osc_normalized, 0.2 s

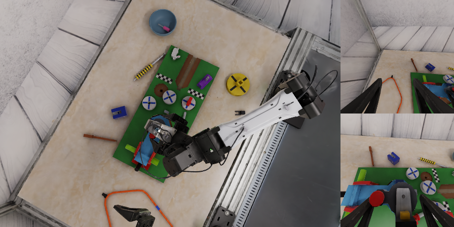R 367 53 141, 74 -5 -67, -2 -100 6, 88. L 351 314 304, 90 10 -43, 10 -99 -3, 62. Camera 318 72 845, 6 -12 -99, -89 -46 0

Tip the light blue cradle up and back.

[-0.055, -0.034, 0.099, 0.009, 0.004, -0.013, -0.90, -0.073, -0.057, -0.040, -0.012, -0.008, 0.017, -0.33]
